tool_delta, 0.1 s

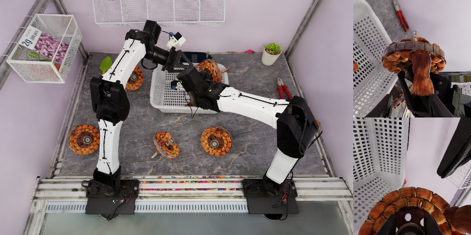R 95 654 579, 17 43 89, -6 -89 44, 31. L 32 615 595, 91 40 -14, 31 -86 -40, 44. Camera 872, -1 86 51, 100 2 0

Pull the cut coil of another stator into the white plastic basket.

R499501499500500500469 L506517514499504503499
